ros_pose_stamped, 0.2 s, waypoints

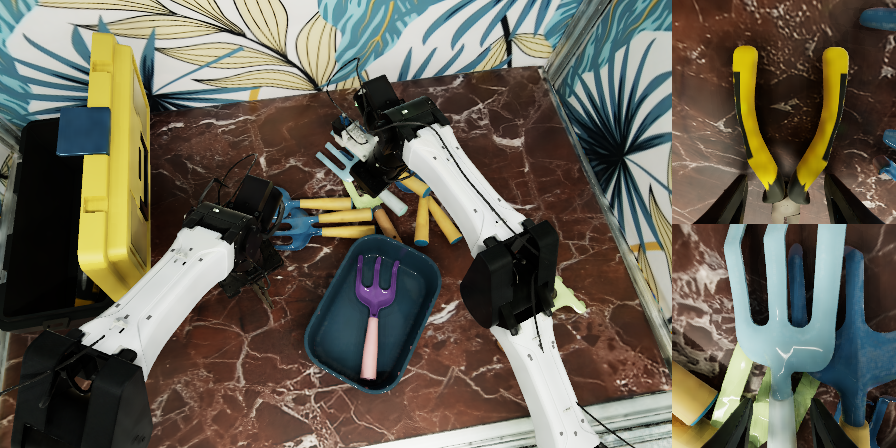R 533 -131 28, 18 13 -98, 58 -82 0, 43. L 391 115 16, 10 6 -99, 43 -90 -1, 54. Camera 145 1 757, 39 -6 -92, -16 -99 0
right_pose: {position: {x: 0.5334, y: -0.1312, z: 0.0284}, orientation: {x: -0.947, y: -0.300, z: -0.106, w: 0.034}}
right_gripper: {position: 0.0432}
left_pose: {position: {x: 0.3906, y: 0.1146, z: 0.0157}, orientation: {x: -0.974, y: -0.221, z: -0.056, w: 0.018}}
left_gripper: {position: 0.0543}

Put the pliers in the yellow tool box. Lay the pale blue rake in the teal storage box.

right_pose: {position: {x: 0.5332, y: -0.1312, z: 0.0282}, orientation: {x: -0.947, y: -0.300, z: -0.106, w: 0.034}}
right_gripper: {position: 0.0397}
left_pose: {position: {x: 0.3908, y: 0.1146, z: 0.0154}, orientation: {x: -0.974, y: -0.221, z: -0.057, w: 0.018}}
left_gripper: {position: 0.0508}
